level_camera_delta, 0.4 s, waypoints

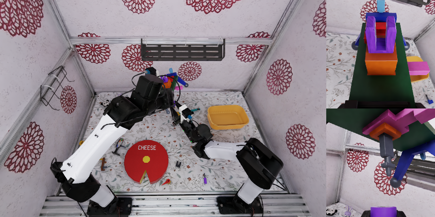R 51 572 494, -54 -37 75, 84 -17 52, 24. L 8 466 453, 40 50 77, 90 -39 -21, 60. Camera 885, 0 77 64, 100 0 0

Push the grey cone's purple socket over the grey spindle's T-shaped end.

R497485494499498500488 L501506496497502502488
